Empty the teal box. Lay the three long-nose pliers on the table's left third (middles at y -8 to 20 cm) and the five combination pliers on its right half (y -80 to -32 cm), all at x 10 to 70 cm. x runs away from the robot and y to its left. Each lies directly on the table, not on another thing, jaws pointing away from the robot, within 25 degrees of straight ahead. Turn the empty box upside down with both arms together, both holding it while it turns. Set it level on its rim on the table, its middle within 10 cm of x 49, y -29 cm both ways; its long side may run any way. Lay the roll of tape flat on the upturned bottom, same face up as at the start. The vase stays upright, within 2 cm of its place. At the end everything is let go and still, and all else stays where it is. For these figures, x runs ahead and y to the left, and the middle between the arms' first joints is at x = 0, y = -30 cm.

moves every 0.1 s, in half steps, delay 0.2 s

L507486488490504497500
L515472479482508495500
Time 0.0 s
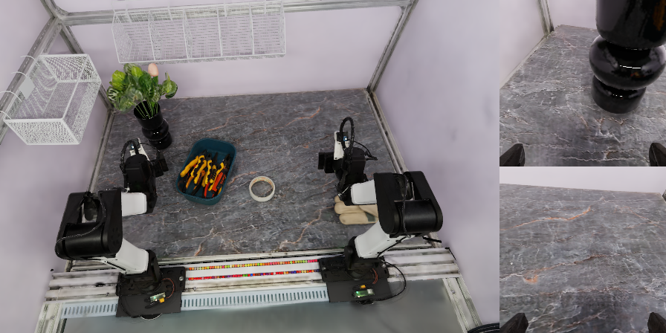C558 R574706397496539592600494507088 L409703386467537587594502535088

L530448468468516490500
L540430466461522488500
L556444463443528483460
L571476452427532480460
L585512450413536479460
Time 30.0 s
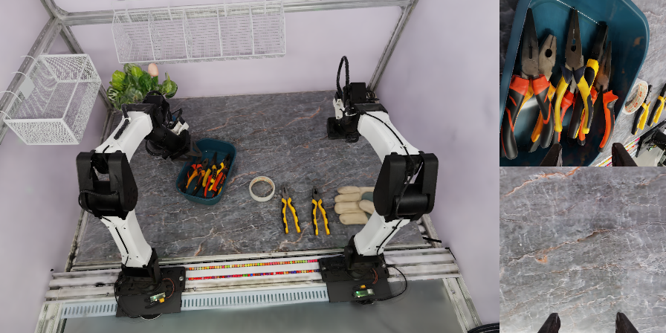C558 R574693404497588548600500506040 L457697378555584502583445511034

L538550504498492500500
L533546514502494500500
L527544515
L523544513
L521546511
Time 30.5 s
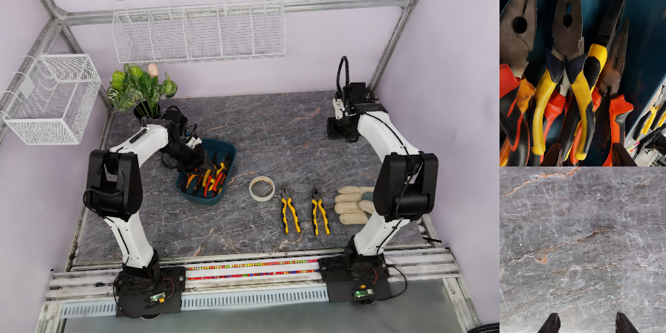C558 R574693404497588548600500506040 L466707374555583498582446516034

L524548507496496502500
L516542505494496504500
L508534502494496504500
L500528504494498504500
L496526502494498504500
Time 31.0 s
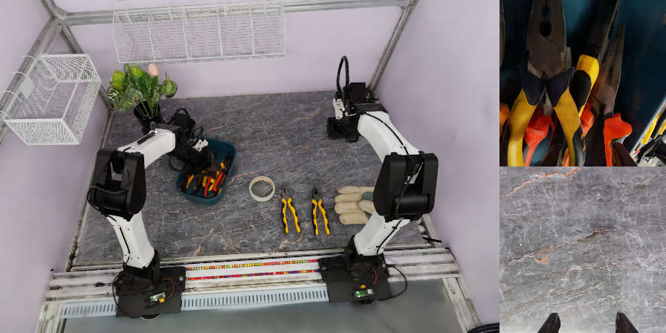C558 R574693404497588548600500506040 L471711375556583500582445516034

L496526500494498504500
L496526500494498504500
L496522500494498504500
L498516498
L498514498
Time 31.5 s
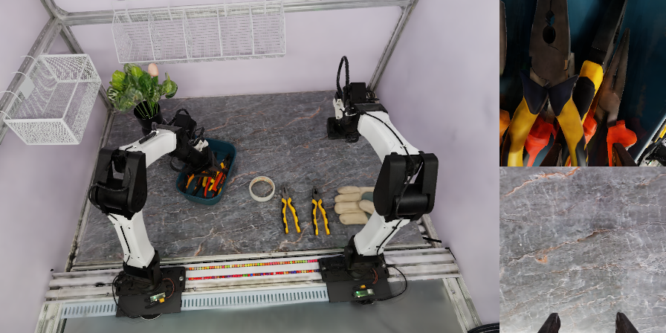C558 R574693404497588548600500506040 L471713375556583500582445517034

L498514498
L498512498
L498512498
L500512498
L502508496
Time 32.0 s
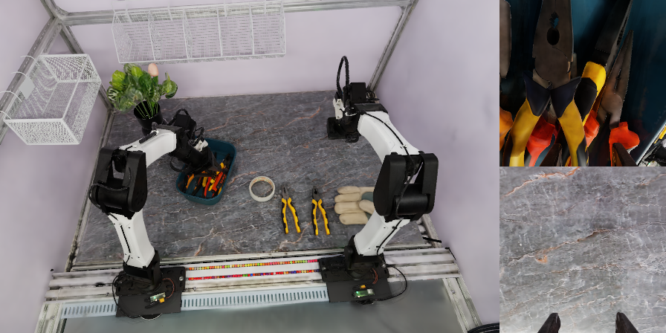C558 R574693404497588548600500506040 L471713376555583500582446518034

L502508496
L502506496
L502508496
L502506496
L502506496
L502506496
L502508496
L502506496
L502506496
L502508496
L504510496
L504510496498502500466
L504510496498502500466
L508504496500502498487
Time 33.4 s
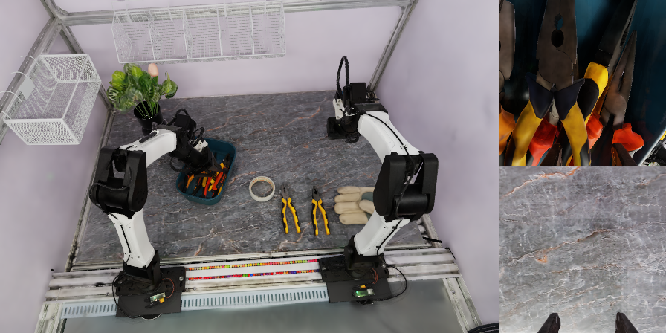C558 R574693404497588548600500506040 L470714375555584500582446519024

L506504496500502500489
L504504496500502500489
L504504496500502500489
L504504496
L504504498
L504504498
L504504498
L502494498501506510490
L498484498501510522490
L494472498508512540490
L490460497515514553490
L486446499523514565490
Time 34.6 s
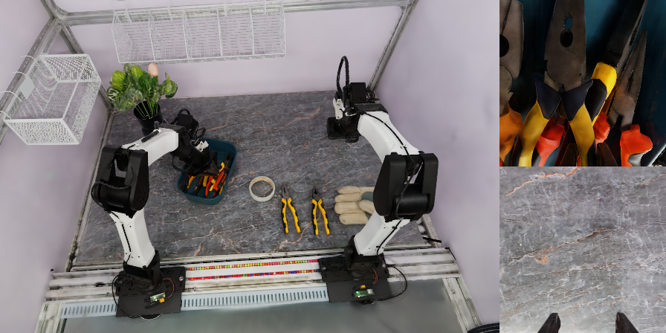C558 R574693404497588548600500506040 L471714375549587498586452518013

L482430501528512572490
L474414505536510574490
L461402512544506576490
L445386515556502573490
L437368517564502569490
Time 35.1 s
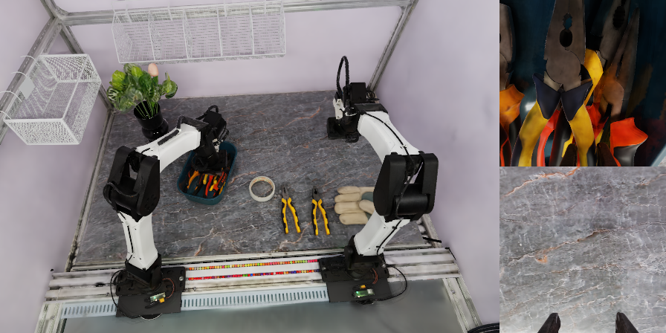C558 R574693404497588548600500506040 L473712373510599503599490500013

L398368503569498558490
L359380485568494548490
L329406467558490535490
L325420475555488527490
L348428488551490517490
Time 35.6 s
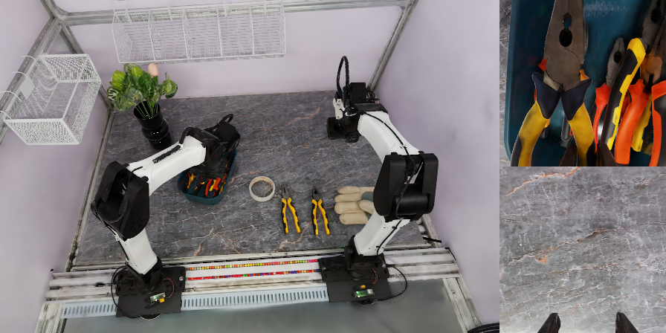C558 R574693404497588548600500506040 L461702367475592530596528495013

L368434493547494514490
L402438501541498512490
L424442506538498510490
L455444516532500508490
L473448519526498503490
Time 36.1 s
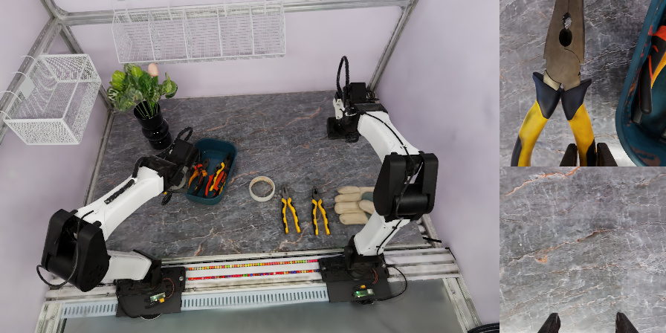C558 R574693404497588548600500506040 L434699359464582543592538504013

L485448521524498501490
L485450519522496501490
L483452517522496501490
L483452517522494501490
L485456515520494501490
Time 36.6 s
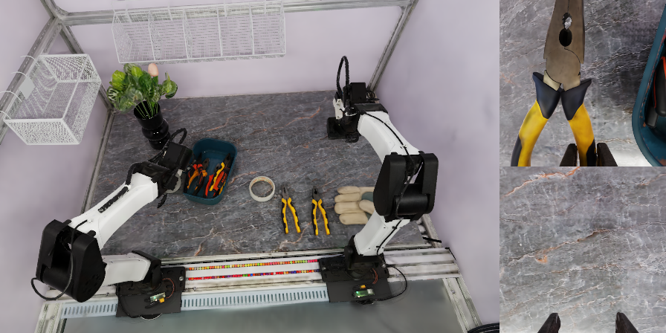C558 R574693404497588548600500506040 L432698359463580547592540504013

L491468512514496501490
L498482508508498500490
L500488506
L502490506
L502492504
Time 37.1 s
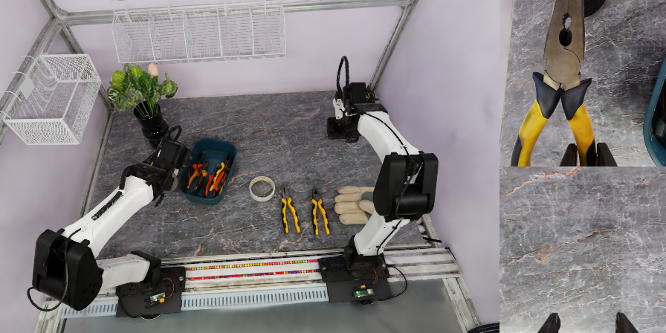C558 R574693404497588548600500506040 L430693360461576552591540509013

L502494504
hold
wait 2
L481502489494498492490
L459504480489494487490
L428510460479490477490
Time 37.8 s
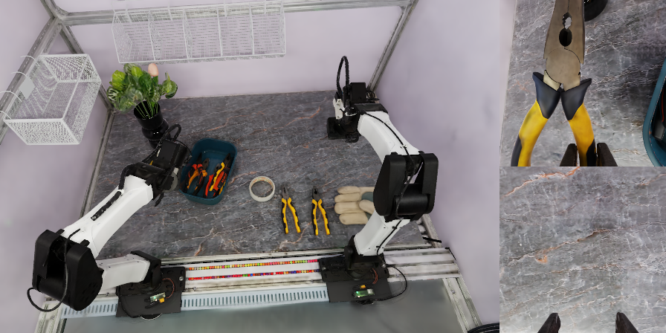C558 R574693404497588548600500506040 L429692361461575553591540510013

L413522443468492468490
L399534431458494458490
L400542425454498452490
L416572429457506450490
L433600438461512450490
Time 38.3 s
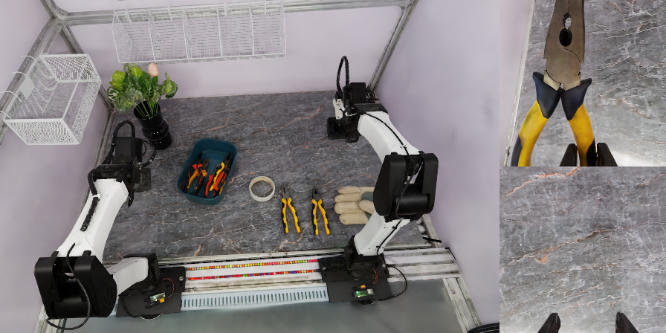C558 R574693404497588548600500506040 L406692353463585538592529525013

L474632459472520458490
L503644476484522469490
L524632493495522478490
L524608505503518484490
L515578515507510488490
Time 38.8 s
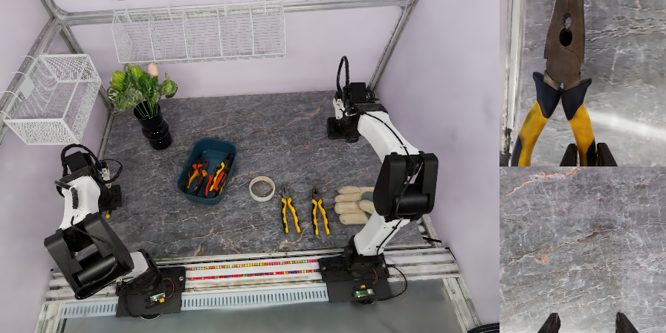C558 R574693404497588548600500506040 L390710341479596517596516525013

L513562515509508490490
L517546511505506488490
L522534503503506488490
L524528497501504486514
L526526493499504486513
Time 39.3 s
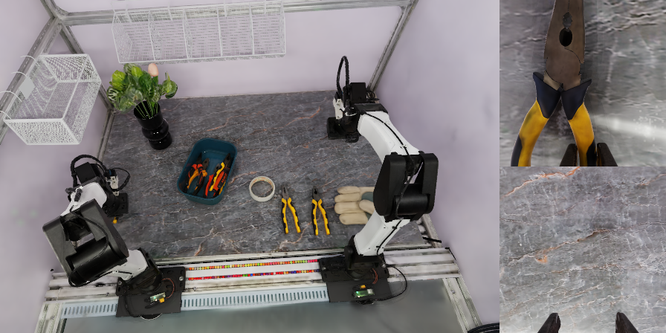C558 R574693404497588548600500506040 L389720343480596520597516521013

L531528490497504484511
L535530486495504482500
L533528484493504484500
L525522485495502488500
L517514489494502492500
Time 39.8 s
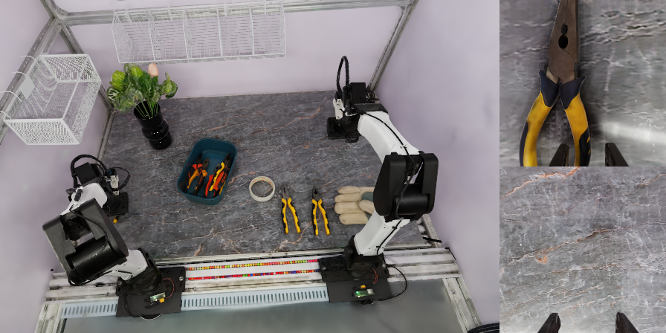C558 R574693404497588548600500506040 L390721344481596522597514520024

L517514489494502492500
L519488489494502492500
L519464487494502492500
L524426493497502488500
L524390499497504486500
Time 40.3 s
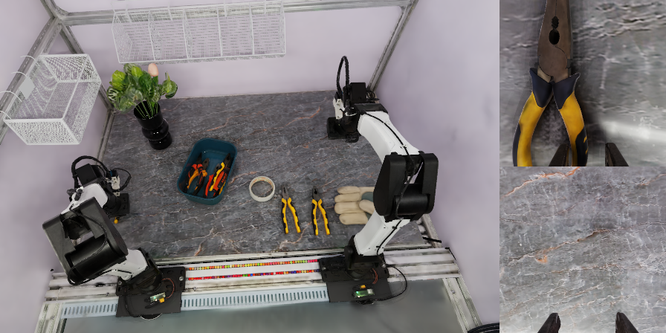C558 R574693404497588548600500506040 L391722343483596521597512520024

L537358528499508476500
L560348541498514462500
L601380551493518450500
L632416549485518441500
L652454550481516441500
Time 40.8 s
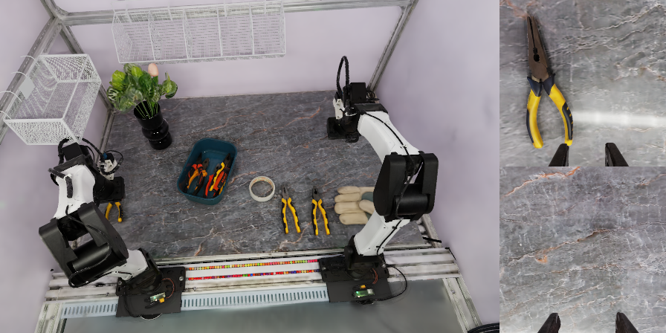C558 R574693404497588548600500506040 L397701349501598522599497513024

L648466572489512447500
L500500500500500500500
L500500500500500500500
L489482515506502504500
L494470536514506507500
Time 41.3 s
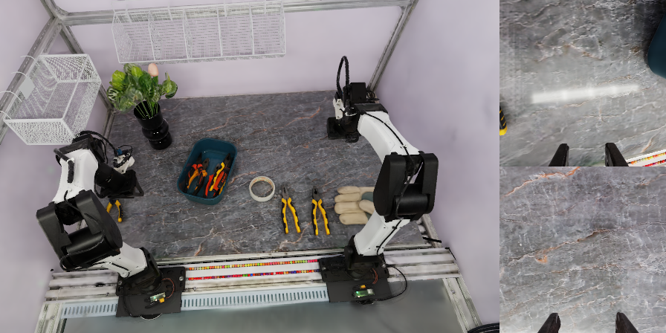C558 R574693404497588548600500506040 L412700345527596506596473511024

L487480519510502507500
L487484511506500506500
L485484511506500506500
L505480514506500504500
L525476517506502502500
L559470523504504494500
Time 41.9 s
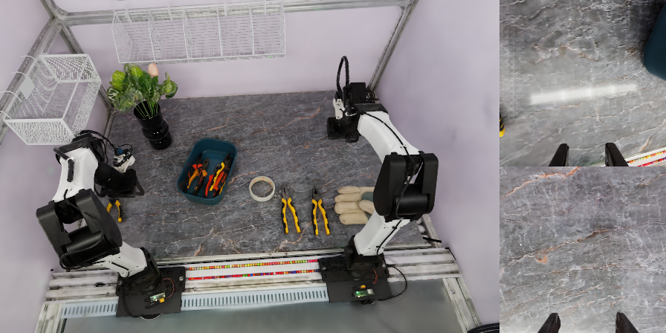C558 R574693404497588548600500506040 L413699348527596508596472508024

L587466529505504488500
L606460546507502482500
L615458562505500476500
L612460586506500468500
L605468604504502464500
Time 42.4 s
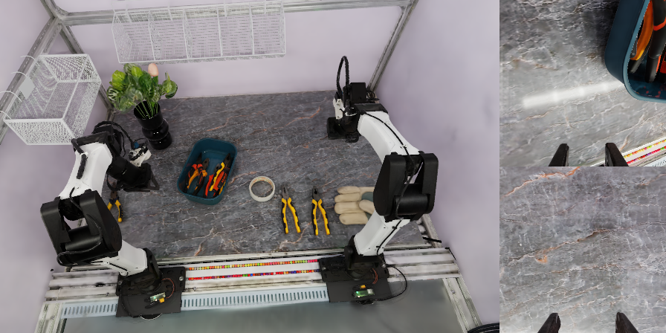C558 R574693404497588548600500506040 L428696352534594506594466501024

L598474611502502462500
L596472615504504462500
L589470605506504464500
L581470592508504466500
L562472569505502472500
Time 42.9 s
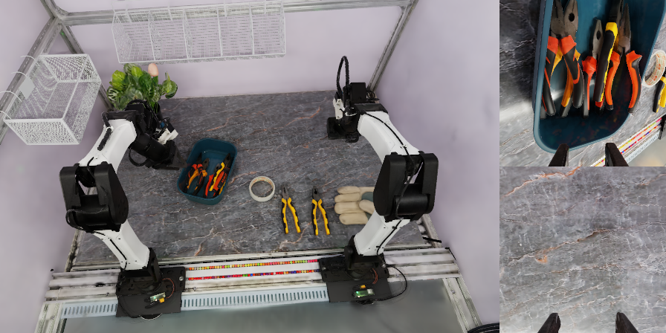C558 R574693404497588548600500506040 L448693371554584503584446497024

L551474557505502478500
L532478536505500486500
L519482521504500492500
L509486511
L505488510
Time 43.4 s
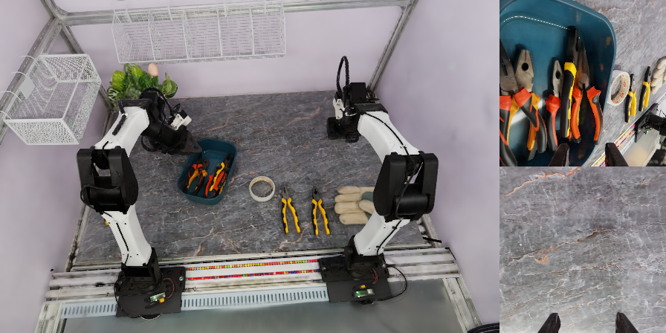C558 R574693404497588548600500506040 L458691382566575502575434494024

L505490510
L505490510
L504492508
L504494506
L502498504
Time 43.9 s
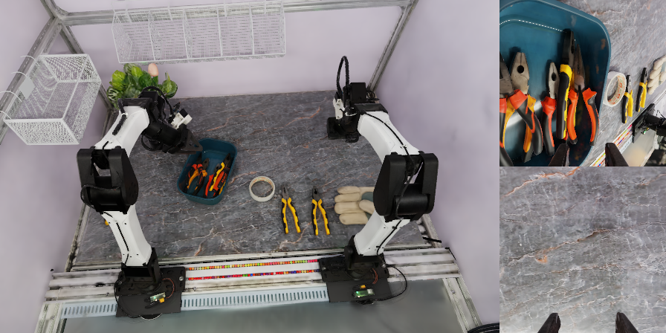C558 R574693404497588548600500506040 L458690383567574503574433494024

hold
hold
hold
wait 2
L511514485492502498516
L524528467482504493516
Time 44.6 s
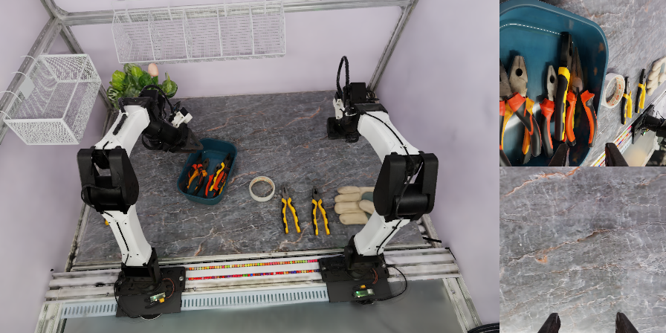C558 R574693404497588548600500506040 L459689384567574504574433494024

L543552440467508488509
L556572417455512484500
L558576419457510486500
L556568429463508486500
L551550453478504491500
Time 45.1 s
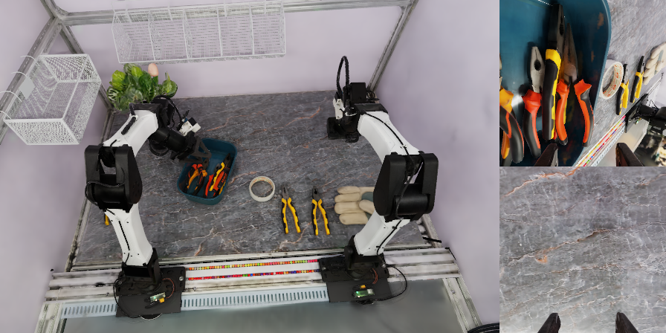C558 R574693404497588548600500506040 L466697376570570490571429499040

L548542472490500493500
L539536482496498496500
L533532488
L529524489
L529518489
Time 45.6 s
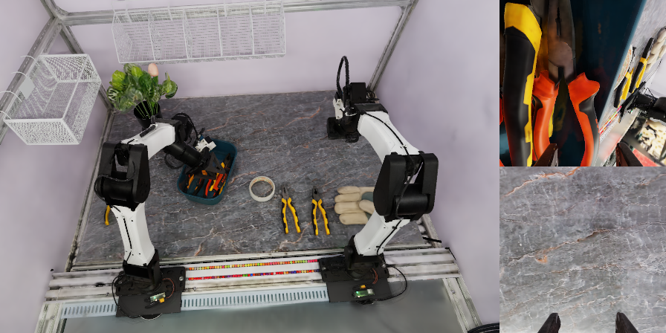C558 R574693404497588548600500506040 L476707368573566480568426504040

L521512489
L511504491
L500500494
L496500492
L495500490
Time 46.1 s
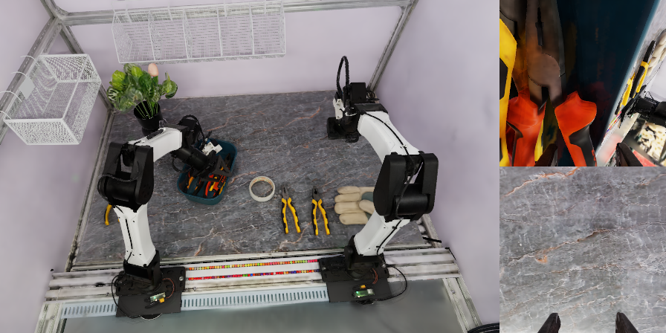C558 R574693404497588548600500506040 L481709368573565481567426505040

L495500488
L497500488
L498498492
L498494498
L498492500
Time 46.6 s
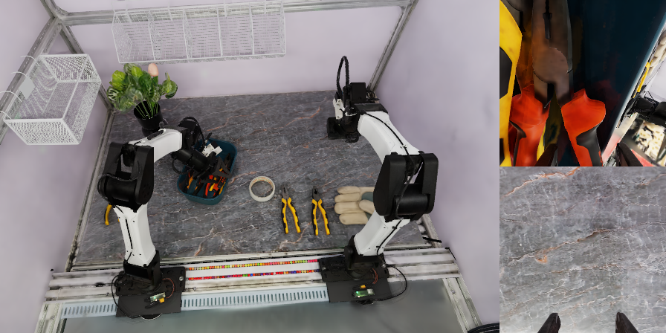C558 R574693404497588548600500506040 L480710367573565480567426507040

L500492500
L500492500
L500494500
L500496500
hold
hold
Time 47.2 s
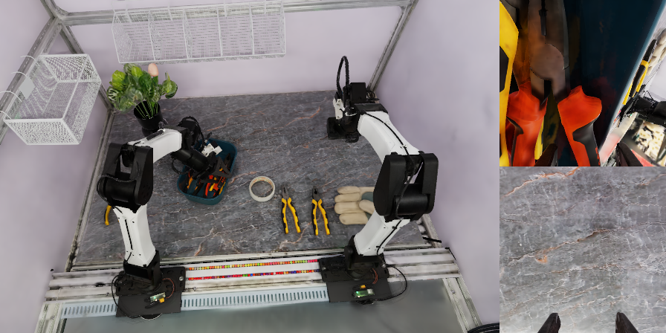C558 R574693404497588548600500506040 L480710367573565480567426506040

hold
L500500500500500500460
L500500500498500502460
L500502500500500502483
L496506502500500504488
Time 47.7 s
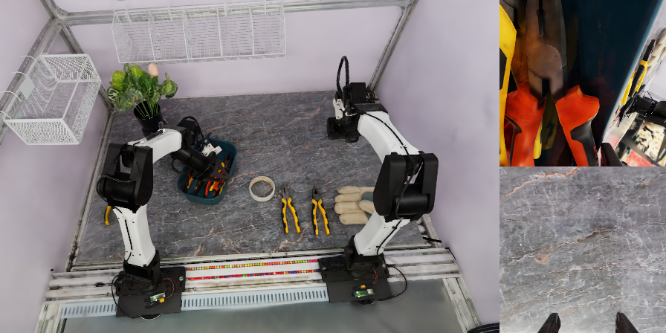C558 R574693404497588548600500506040 L481709367574564480567426506016

L498504502500500502488
L498504502500500502488
L498504502
L498504502
L498504502
L500504502
L494494504503504514490
L490484503507506524490
L486474505518508545490
L488464505527510555490
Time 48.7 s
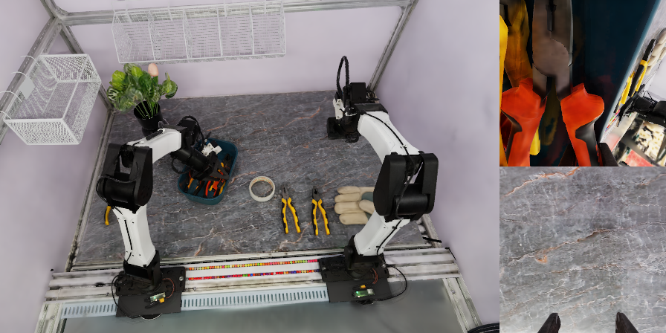C558 R574693404497588548600500506040 L480709367572567480569428506014

L486454507536512568490
L481444511544512574490
L477446515548508577490
L471452515550506581490
L465456514554504581490
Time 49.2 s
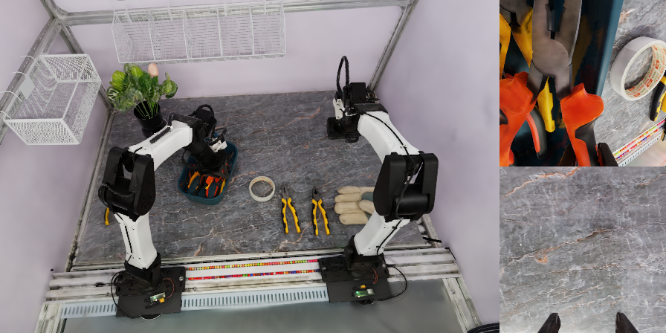C558 R574693404497588548600500506040 L480705366544588485588454490014

L463454518558504579490
L457452522568504574490
L452448528577502568490
L421450518585498559490
L391454508589496553490
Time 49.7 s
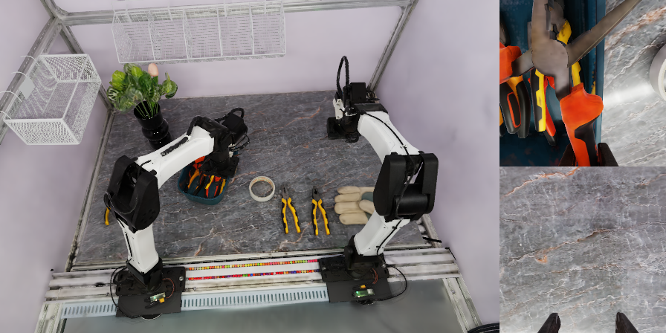C558 R574693404497588548600500506040 L478700364494599513595510470014

L358454499588490541490
L346444500589488531490
L357440507585488522490
L369440509579490520490
L401446517565490515490
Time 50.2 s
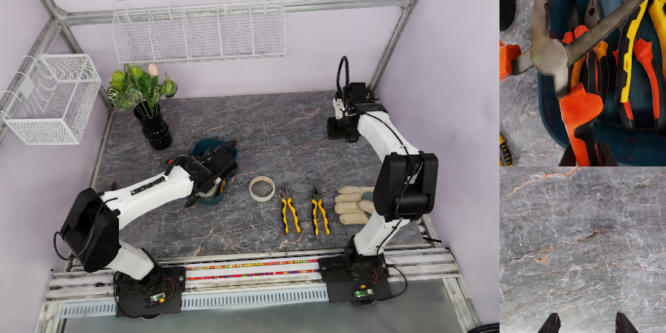C558 R574693404497588548600500506040 L455699355469580550586547479014

L423450516553492515490
L459454524540494510490
L481462525530494508490
L493468526524494505490
L493472522520494503490
